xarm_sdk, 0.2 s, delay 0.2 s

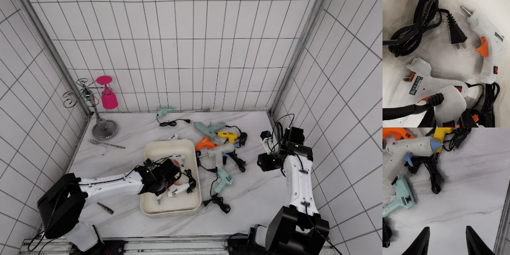R 286 -370 168, 43 12 -89, 24 -97 -1, 47. L 257 46 61, 45 -12 -88, 53 -76 38, 27. Camera -134 -61 891, 65 0 -76, -1 -100 -1
right.set_servo_cartesian([286.4, -369.5, 167.7, -179.2, -26.7, 13.3])
right.set_gripper_position(423)
left.set_servo_cartesian([257.0, 46.0, 61.5, 156.8, -16.3, 41.8])
left.set_gripper_position(241)

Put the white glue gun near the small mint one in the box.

right.set_servo_cartesian([286.8, -374.4, 172.0, -179.4, -29.3, 15.3])
right.set_gripper_position(431)
left.set_servo_cartesian([243.3, 53.3, 54.6, 157.5, -16.3, 41.6])
left.set_gripper_position(0)
